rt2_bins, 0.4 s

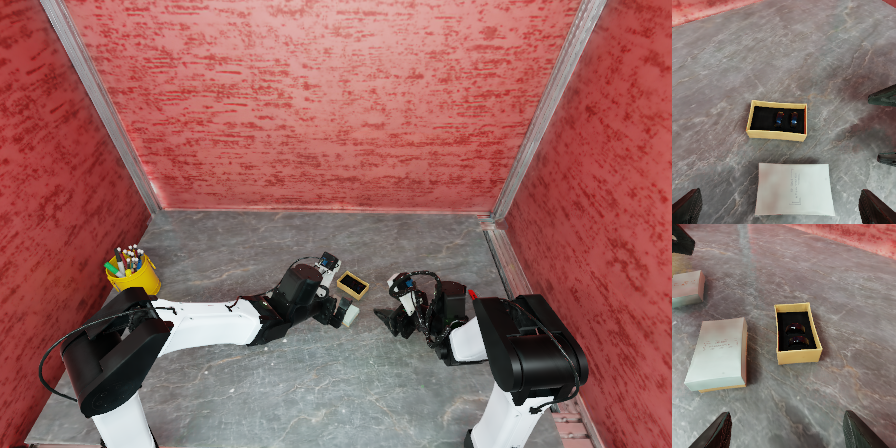R 356 -168 61, 60 69 -41, 75 -66 -1, 63. L 355 -31 108, 67 -47 -58, -56 -83 3, 95. Camera -117 -52 815, 71 1 -71, 2 -100 0

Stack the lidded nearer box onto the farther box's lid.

0 128 128 128 128 128 128 85 131 167 127 134 134 137 1
